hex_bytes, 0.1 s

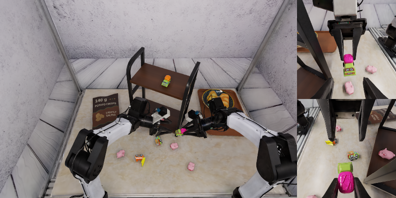R 182 729 451, -86 51 0, 4 7 100, 24. L 99 702 456, 95 32 -5, -4 -4 -100, 46. Camera 893, 0 74 67, 100 0 0

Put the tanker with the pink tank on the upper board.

8008008008038067FADAA80080080080080080077F
